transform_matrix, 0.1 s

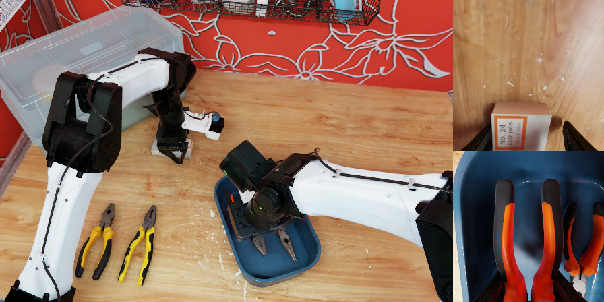R 245 -9 51, 21 17 -96, 45 -89 -6, 46. L 448 178 16, -5 -11 -99, -99 -10 6, 72. Camera -109 1 724, 62 7 -78, 13 -99 1
right matrix: 0.868 0.447 0.215 0.245 0.416 -0.892 0.175 -0.009 0.270 -0.062 -0.961 0.051; gripper: 0.046
left matrix: 0.104 -0.993 -0.054 0.448 -0.989 -0.097 -0.114 0.178 0.108 0.065 -0.992 0.016; gripper: 0.072

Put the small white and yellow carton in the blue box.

right matrix: 0.866 0.453 0.211 0.241 0.426 -0.890 0.162 -0.014 0.261 -0.051 -0.964 0.031; gripper: 0.002
left matrix: 0.114 -0.993 0.001 0.457 -0.986 -0.113 -0.122 0.177 0.121 0.012 -0.993 0.024
